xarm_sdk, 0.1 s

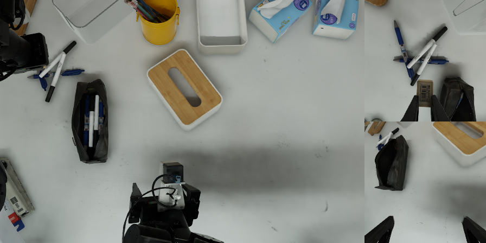R 189 42 125, 68 28 -68, 11 -95 -28, 88. L 462 313 130, 18 -4 -98, 17 -98 7, 14. Camera 153 6 868, 23 -2 -97, 0 -100 2
right.set_servo_cartesian([188.8, 41.9, 125.3, -157.5, -42.6, -9.2])
right.set_gripper_position(839)
left.set_servo_cartesian([461.7, 313.0, 129.6, 175.8, -9.7, 10.6])
left.set_gripper_position(132)

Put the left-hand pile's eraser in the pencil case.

right.set_gripper_position(847)
left.set_servo_cartesian([441.7, 293.9, 134.5, 168.9, -9.4, 22.6])
left.set_gripper_position(0)
